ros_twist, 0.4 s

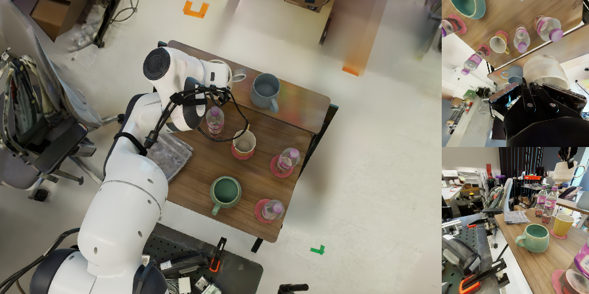R 772 63 327, 37 -29 -88, 52 85 -7, 9. Camera 391 -90 1264, 22 10 -97, 40 -91 0

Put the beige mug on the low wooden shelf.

twist: {linear: {x: 0.085, y: -0.003, z: -0.078}, angular: {x: 0.00, y: 0.00, z: 0.00}}
gripper: {position: 0.001}
